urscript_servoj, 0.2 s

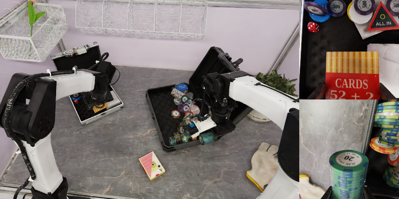R joints 22 100 77 -73 0 -92, 271 -198 107, -10 -4 -99, 91 39 -10, 38. L joints -12 106 72 -36 -24 -46, 409 285 75, 37 33 -87, 61 -79 -3, 64. Camera -119 0 721, 66 7 -75, 10 -99 0
servoj([0.3908, 1.7450, 1.3507, -1.2802, 0.0042, -1.6087]) # right
rq_move(149) # right
servoj([-0.2156, 1.8478, 1.2512, -0.6366, -0.4172, -0.8010]) # left
rq_move(77) # left

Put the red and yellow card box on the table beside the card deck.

servoj([0.4825, 1.5931, 1.2462, -1.2500, -0.0466, -1.4966]) # right
rq_move(199) # right
servoj([-0.2699, 1.7371, 1.1568, -0.5648, -0.3864, -0.7053]) # left
rq_move(107) # left
